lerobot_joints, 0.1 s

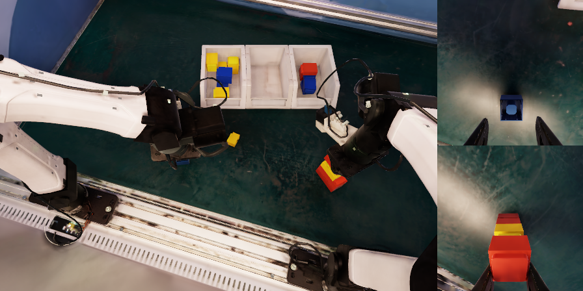R joints 9 79 52 -57 0 -36, 228 -267 88, 5 1 -100, 70 -71 3, 31. L joints -61 90 55 -51 -20 -83, 176 99 71, 32 13 -94, 38 -92 0, 50. Camera -87 -78 699, 42 13 -90, 28 -96 -1
{"right_j1.pos": 9.3, "right_j2.pos": 79.4, "right_j3.pos": 51.6, "right_j4.pos": -57.3, "right_j5.pos": 0.0, "right_j6.pos": -35.9, "right_grip.pos": 32, "left_j1.pos": -60.8, "left_j2.pos": 90.2, "left_j3.pos": 54.8, "left_j4.pos": -51.0, "left_j5.pos": -19.5, "left_j6.pos": -83.0, "left_grip.pos": 51}

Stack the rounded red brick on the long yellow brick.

{"right_j1.pos": 8.8, "right_j2.pos": 79.8, "right_j3.pos": 51.2, "right_j4.pos": -57.2, "right_j5.pos": -0.1, "right_j6.pos": -36.4, "right_grip.pos": 0, "left_j1.pos": -60.8, "left_j2.pos": 90.2, "left_j3.pos": 54.8, "left_j4.pos": -51.0, "left_j5.pos": -19.5, "left_j6.pos": -83.0, "left_grip.pos": 52}
